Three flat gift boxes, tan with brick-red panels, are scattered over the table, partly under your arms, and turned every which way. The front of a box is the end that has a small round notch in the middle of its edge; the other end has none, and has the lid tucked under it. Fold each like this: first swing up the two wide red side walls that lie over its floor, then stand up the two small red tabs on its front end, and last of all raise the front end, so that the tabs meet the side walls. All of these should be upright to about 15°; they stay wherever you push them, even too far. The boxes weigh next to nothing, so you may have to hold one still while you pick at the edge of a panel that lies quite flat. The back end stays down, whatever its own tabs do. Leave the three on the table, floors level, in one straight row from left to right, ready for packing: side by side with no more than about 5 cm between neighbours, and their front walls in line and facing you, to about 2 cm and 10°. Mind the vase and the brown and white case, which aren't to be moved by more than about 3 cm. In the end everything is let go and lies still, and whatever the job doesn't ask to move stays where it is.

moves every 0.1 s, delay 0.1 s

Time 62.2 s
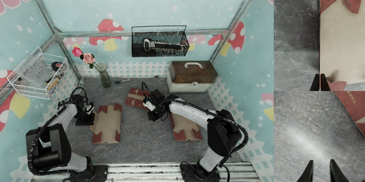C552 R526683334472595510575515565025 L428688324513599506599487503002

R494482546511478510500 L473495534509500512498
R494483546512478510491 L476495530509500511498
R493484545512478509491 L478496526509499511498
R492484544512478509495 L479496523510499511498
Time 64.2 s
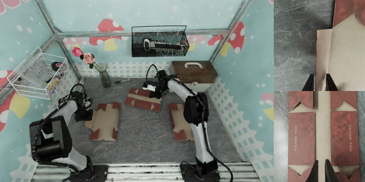C552 R527686379450586510524503597010 L420690333502599512600498502019

R500492501 L501463501
R500494501 L502462500
R501498500 L504466495
L506474482495500499500
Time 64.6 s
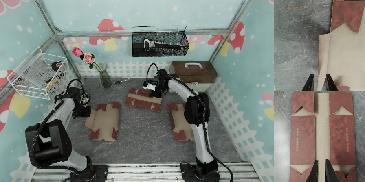C552 R527683380449585511524501597010 L419680335501599515600499502019

R501503500 L508479473494500500500
R501503500 L520489466493500500500
R501502500 L530498465493501499500
R500502500 L538506465492500498495
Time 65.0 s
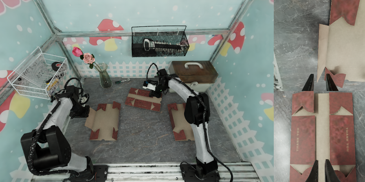C552 R527684379449586511524502597010 L422675329499599513600501502019

L539508467493499498495
L534510470493497498494
L529511473494497499500
L523512477494496499500
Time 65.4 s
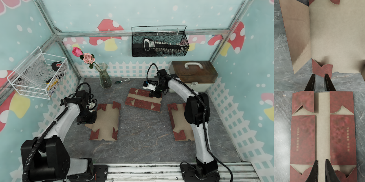C552 R527684379449586511524502597010 L434679321500600507600500499012

L515508483496496499500
L512505487497497499500
L512504489498497499500
L513505489497498499500
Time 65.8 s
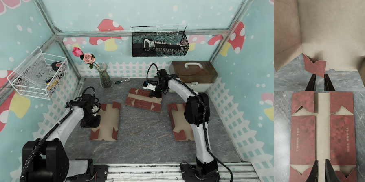C552 R527684379449585511524502597010 L437681317500600503600500501012

L512505489497499499500
L510504490498498499500
L509504491
L509503491498499499500
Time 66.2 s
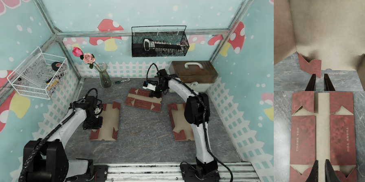C552 R527684379449585511524502597010 L440684315500600502600500502012

L510503491
L508502492
L506501493
L504499494
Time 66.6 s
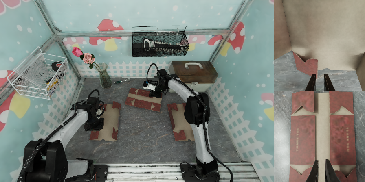C552 R527684379449586511524502597010 L442684314500600501600500501012

L504499495
L503499495
L502500495
L501500495
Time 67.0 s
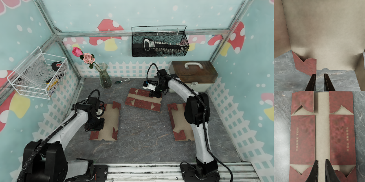C552 R527684379450586511524501597010 L443684313500600502600500502012

L501500496
L500500498
hold
hold
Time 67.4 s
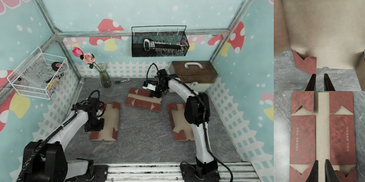C552 R527684379450586511524501597010 L443684312500600500600500502012

hold
R495508502 L506486497499502500508
R489516504 L511473493498504501508
R490516504 L510473495499503501500
R486525504 L493477508501501501508
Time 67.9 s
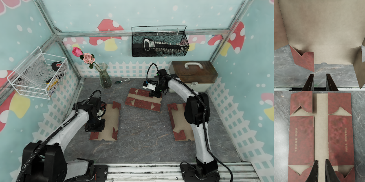C552 R526683381449585513524499597010 L446679311500600499600500498019

R483533504497499499500 L477487517500499501508
R486540504497499499500 L467490526499499501513
R491542502496500499500 L465491531499502501509
R496536500497501499500 L466496531500504501512
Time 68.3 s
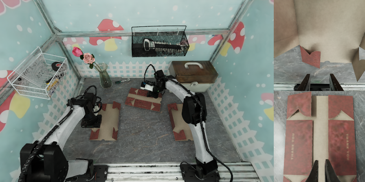C552 R523688382449585513523499597010 L439676315500600499600500502033

R498533499497501499500 L467499530500505500508
R498532498496500499500 L467502529500505500511
R498530498496500499500 L467502531500504501508
R499531497496500499500 L474509528501504501500
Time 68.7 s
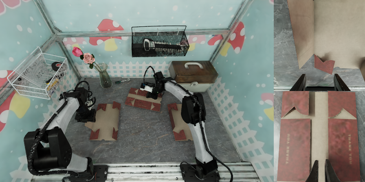C552 R522691383449585514524498597010 L428676323500600498600500502047

R499532496496500499500 L482516524501504501500
R499530495495500498500 L489524516501504501500
R499527496495500498500 L492526513502503501500
R499525496496500499500 L494526509
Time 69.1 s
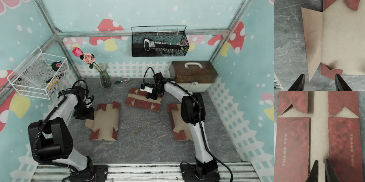C552 R522694383449585514524498597010 L424681328500600498600500500050

R499523496496500499500 L495524507
R499522496496500499500 L495521508
R499522495495500499500 L495516507
R499520495495500499500 L495512506
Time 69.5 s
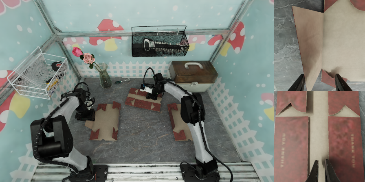C552 R522696383449585514524499597010 L424686329500600498600500499050

R499514496497500499500 L495509505
R499506497 L498507505
R499506497 L502507503
R499506498 L505507502
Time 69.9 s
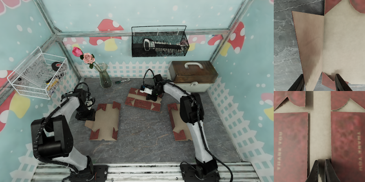C552 R523698382449585512524500597010 L423686329500600500600500499050

R499506497 L506507502
R499506497 L505506503
R500506497 L503505503
R500506497 L501504503
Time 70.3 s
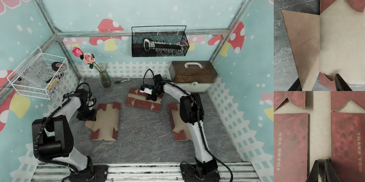C552 R522698382449585513524500597010 L425687329500600499600500498050

R500506497 L501504503500499500473
R500505497 L500504503499499500473
R500505497 L500504503500499500486
R500505497 L500504503
